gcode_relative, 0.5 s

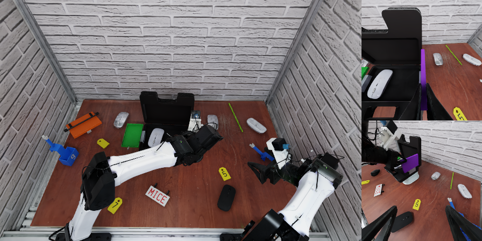R 236 -334 244, 72 56 -41, 61 -79 -1, 92. L 373 -106 209, 86 -5 -50, -6 -100 0, 9. Camera -119 -43 881, 63 -1 -77, 0 -100 2

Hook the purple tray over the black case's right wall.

T1 G91 G1 X0.2 Y-0.5 Z1.1 A0.0 B-0.2 C-0.1 S92.2
T2 G91 G1 X-0.3 Y5.4 Z-4.2 A0.1 B0.0 C0.0 S0.0
